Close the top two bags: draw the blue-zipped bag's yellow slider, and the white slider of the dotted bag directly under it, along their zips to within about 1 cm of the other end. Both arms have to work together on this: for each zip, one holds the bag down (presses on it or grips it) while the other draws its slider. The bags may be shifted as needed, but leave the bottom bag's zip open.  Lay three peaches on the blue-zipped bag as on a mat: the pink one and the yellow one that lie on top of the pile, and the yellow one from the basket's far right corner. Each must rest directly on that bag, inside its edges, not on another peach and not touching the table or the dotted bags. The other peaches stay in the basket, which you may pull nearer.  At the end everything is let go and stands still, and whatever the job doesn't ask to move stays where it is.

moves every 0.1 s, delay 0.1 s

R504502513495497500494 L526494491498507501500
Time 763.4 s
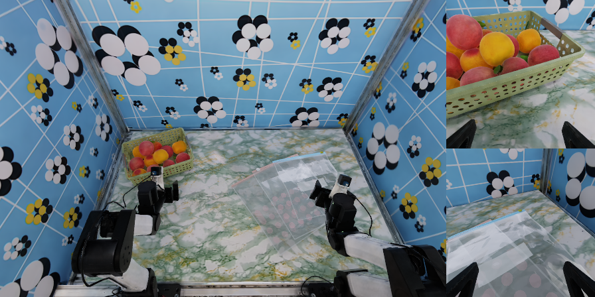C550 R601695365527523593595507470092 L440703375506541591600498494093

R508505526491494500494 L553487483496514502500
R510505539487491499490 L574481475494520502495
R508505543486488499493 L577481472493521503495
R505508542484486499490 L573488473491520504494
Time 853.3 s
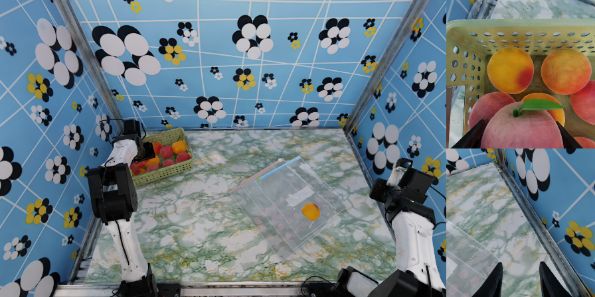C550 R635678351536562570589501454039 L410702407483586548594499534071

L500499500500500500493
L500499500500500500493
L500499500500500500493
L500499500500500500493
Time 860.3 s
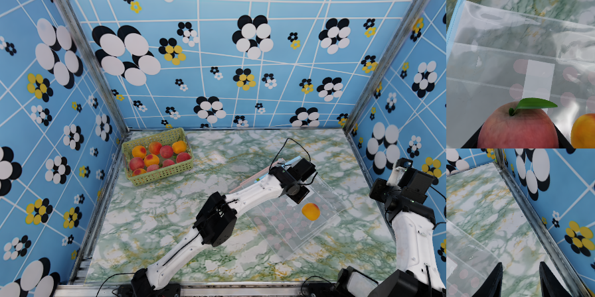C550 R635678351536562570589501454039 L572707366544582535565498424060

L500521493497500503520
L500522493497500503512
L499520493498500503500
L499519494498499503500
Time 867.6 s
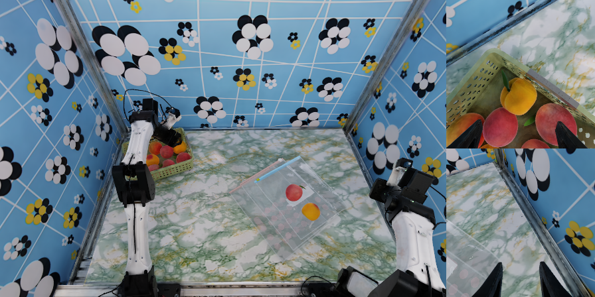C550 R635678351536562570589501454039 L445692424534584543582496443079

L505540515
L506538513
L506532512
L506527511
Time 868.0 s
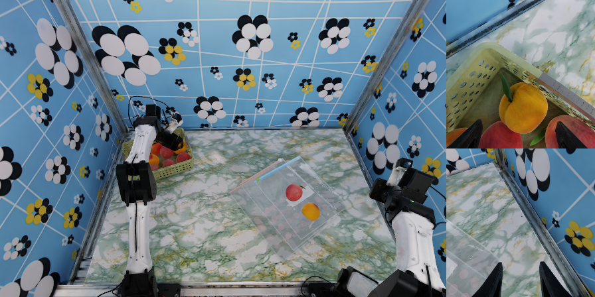C550 R635678351536562570589501454039 L445703427534584542582496443079

L506524511
L505522510
L503521509
L502518508
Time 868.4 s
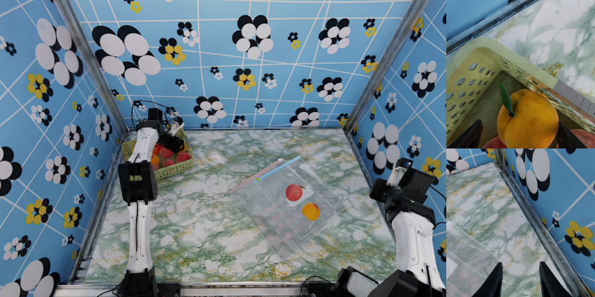C550 R635678351536562570589501454039 L445708429534584542582496443079

L501514508
L501507508
L501503507
L502501507
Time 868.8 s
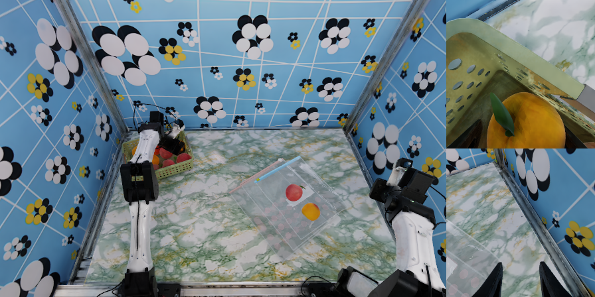C550 R635678351536562570589501454039 L445713430534585541582495443079

L502501506
L502502505
L502502504
L503502504
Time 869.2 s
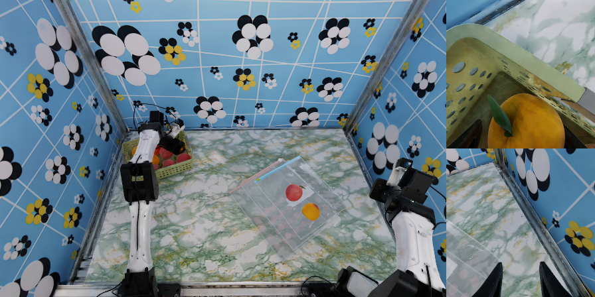C550 R635678351536562570589501454039 L445713430534584542582496443079

L502502503
L501503503
L501503502
L501502501
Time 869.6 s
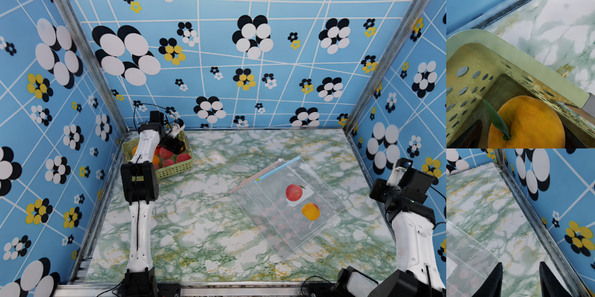C550 R635678351536562570589501454039 L445713431534584543582496443079

hold
L500497501
L499497500
L499497500
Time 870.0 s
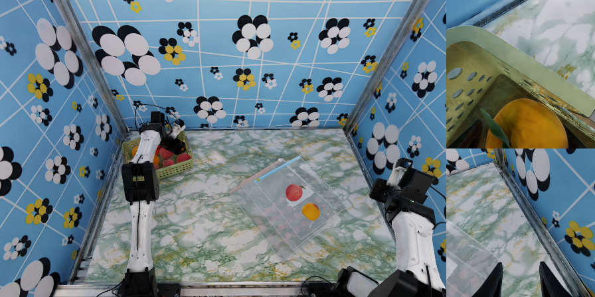C550 R635678351536562570589501454039 L445714431533584543582496443079

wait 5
L500499499500500500495
L500499499500500500495
L500499500500500500493
L500499499500500500493
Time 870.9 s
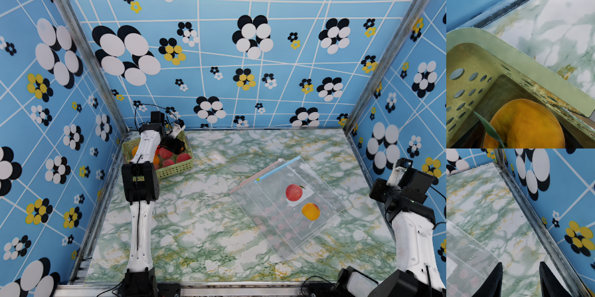C550 R635678351536562570589501454039 L445714432533584543582496443074

L500499500500500500493
L500499499500500500493
L500499500500500500493
L500499500500500500493
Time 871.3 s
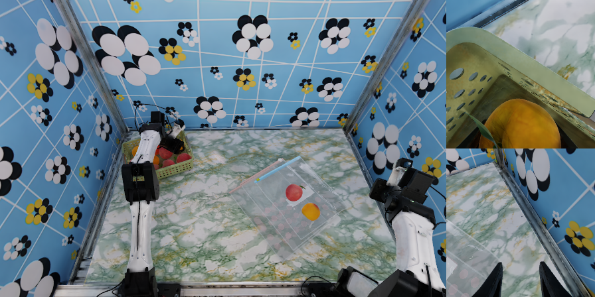C550 R635678351536562570589501454039 L445714431533584543582496443066

L500498500500500500493
L500498500500500500495
L500498500500500500506
hold
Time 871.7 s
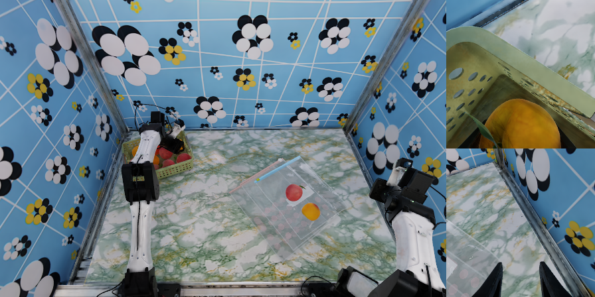C550 R635678351536562570589501454039 L445714431533584543582496443064

hold
L500483501503500500500
L500468503506500500500
L500454504509500500500
L500442505511500500500
L500437504512500499500
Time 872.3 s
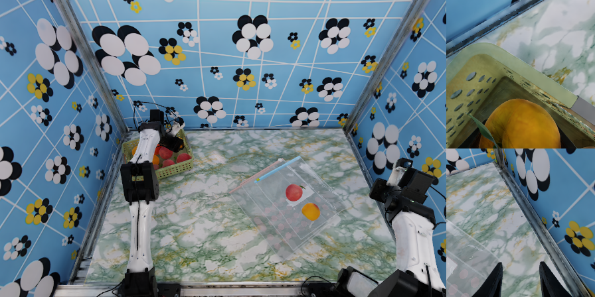C550 R635678351536562570589501454039 L445708432533583545582498443064

L500439503512500499500
L500447501510500499500
L501452500509500499500
L501464500507500499500
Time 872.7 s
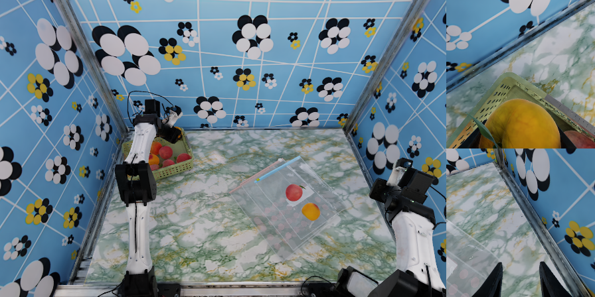C550 R635678351536562570589501454039 L445692433533578554582505443064

L501471500506500498500
L501478500505500498500
L501482500504501499500
L502486501503501499500
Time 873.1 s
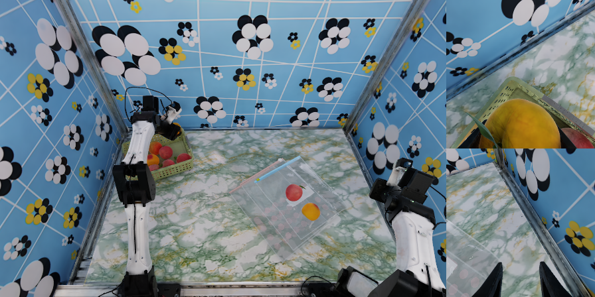C550 R635678351536562570589501454039 L445687433532576557582507444064

L502488501503501499500
L502488501503501499500
L501490501503501499500
L501490501503501499500
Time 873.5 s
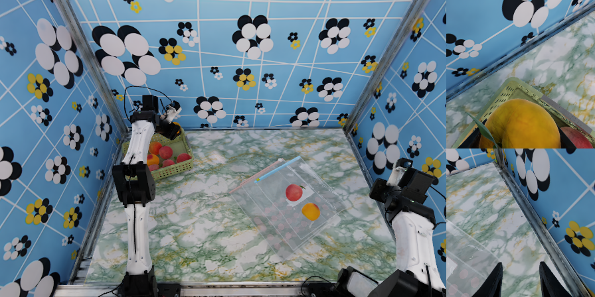C550 R635678351536562570589501454039 L445686433532576557582507444064

L502491501503501499500
L502492501
L502496501
hold
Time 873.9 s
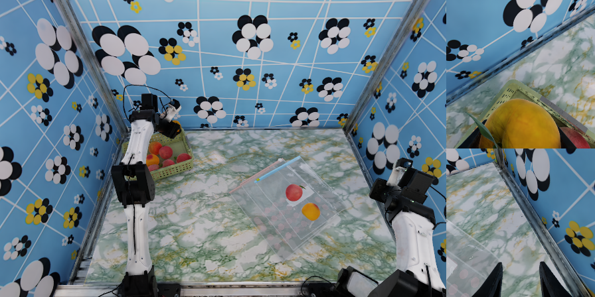C550 R635678351536562570589501454039 L446683433533574559582508443064

L500504501
L499504500
L499503500
L500503500
L500503500
L500503500
L500503500
L500503500
L500503500
L522502490498500500500
L543501481497501500500
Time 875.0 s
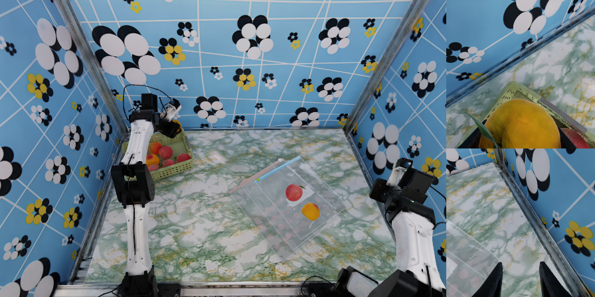C550 R635678351536562570589501454039 L446683433534574559582508443064

L561496473497501500500
L571483475501502501500
L568477477503500501500
L560480478503498501500
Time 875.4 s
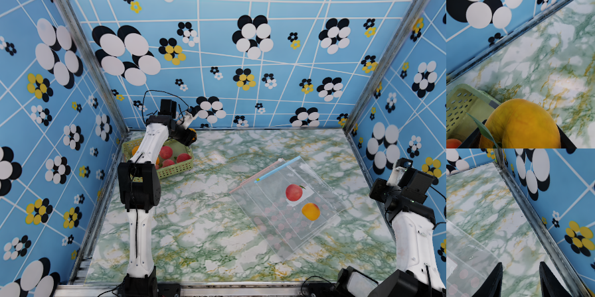C550 R635678351536562570589501454039 L467686423537578551578503438064

L555489478501496501500
L554495477499496501500
L554500476498495501500
L557501474498496501500
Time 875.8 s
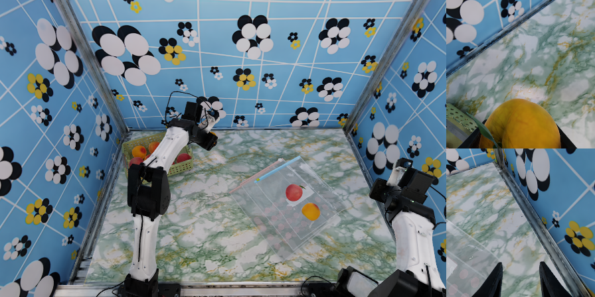C550 R635678351536562570589501454039 L488684414539578549576503436064

L559502472498496501500
L558503472499496501500
L557505473499496501500
L556509474498496501500
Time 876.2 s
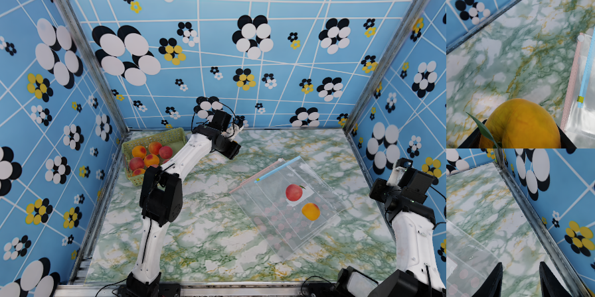C550 R635678351536562570589501454039 L511686403540580545574501433064

L556513474498496502500
L558517476497496502500
L558524476496496503500
L557529475494496504500
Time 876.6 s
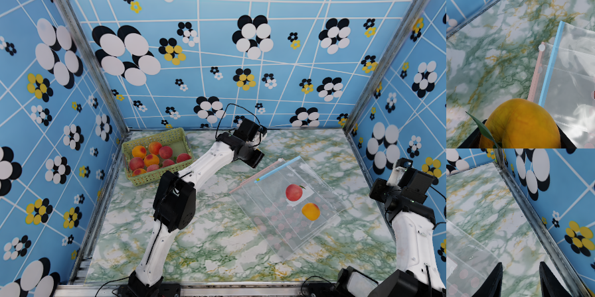C550 R635678351536562570589501454039 L533686392543579543572499431064

L549535478494495505500
L543537481495495505500
L532544487496494506500
L526548493497494506500
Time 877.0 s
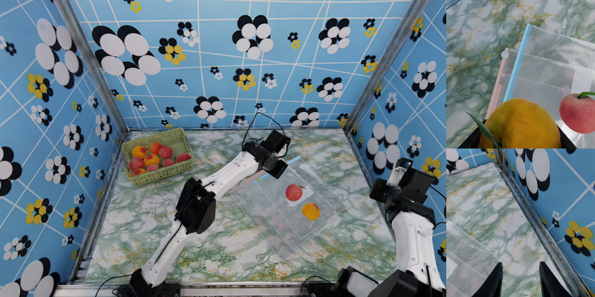C550 R635678351536562570589501454039 L553692384544580540571496430064

L514549498498494506500
L505549501498494505500
L497541503499495505500
L497534505501496503500
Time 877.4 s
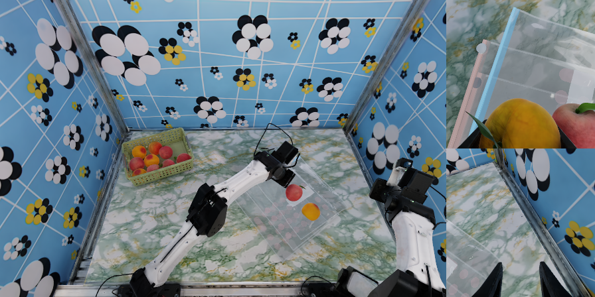C550 R635678351536562570589501454039 L560704381541583538572496431064

L497529506501496503500
L497524506502496503500
L499514507502497502500
L498514506502497502500
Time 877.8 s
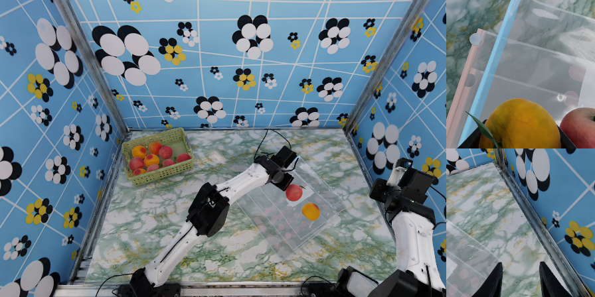C550 R635678351536562570589501454039 L560709381541583538573496432064

L497515504501497503500
L496516503501497503500
L495515503500497503515
L495515503500497504515
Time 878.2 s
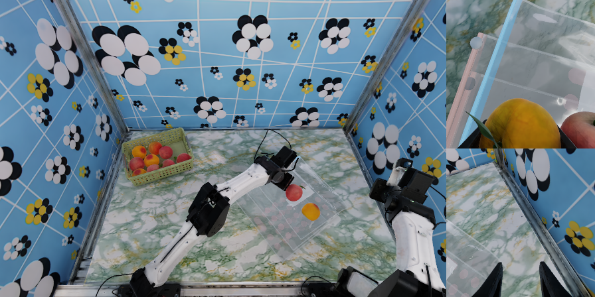C550 R635678351536562570589501454039 L560710382541582539573496432067

L496511503500498503510
L497510502
L498506500
hold
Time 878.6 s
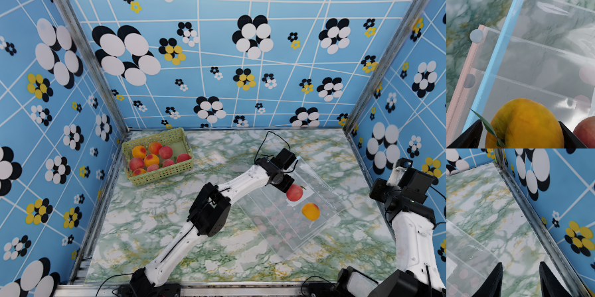C550 R635678351536562570589501454039 L559713382538583540574498433079

hold
hold
hold
hold
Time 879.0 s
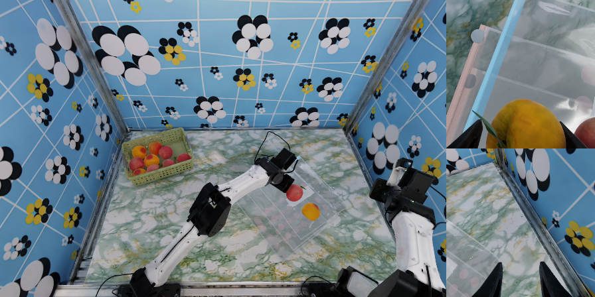C550 R635678351536562570589501454039 L559713383538583540575498434079

hold
L497486496
L494470493
L490456489
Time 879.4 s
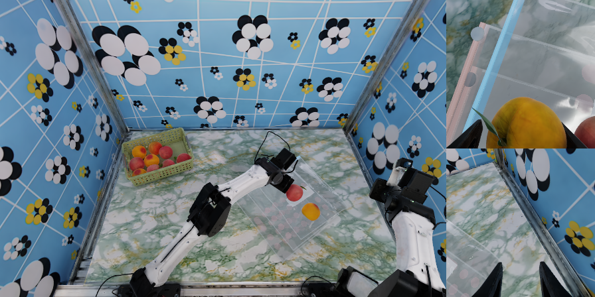C550 R635678351536562570589501454039 L558713382537584540575498434079

L489440486
L485429483503500496500
L481429479503500496500
L474441473503500497500
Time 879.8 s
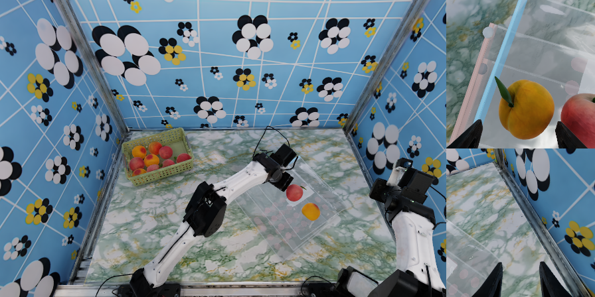C550 R635678351536562570589501454039 L555703378536585539575498434079

L470453471
L467462468
L469461471503500497500
L474460475504500496500
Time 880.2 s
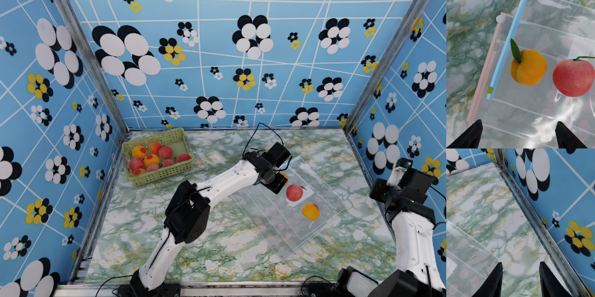C550 R635678351536562570589501454039 L544692369534586538575499434079

L477461479504500495500
L483468483504500495500
L485475486503500496500
L491482491503500497500
